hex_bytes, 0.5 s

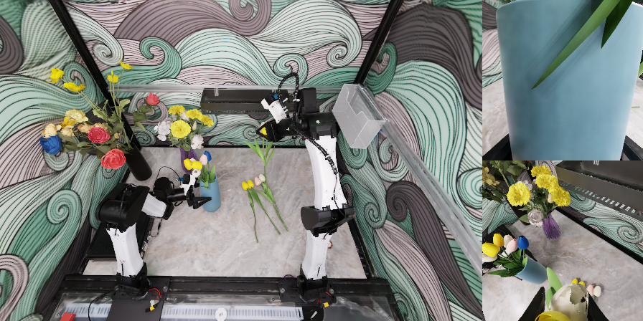R 75 474 555, -67 54 51, 69 19 70, 33. L -147 758 487, 98 2 20, 20 -2 -98, 87. Camera 886, 0 75 66, 100 0 0

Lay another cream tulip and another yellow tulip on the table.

5C0A0B95D6925978ECC3B800800800800800800418
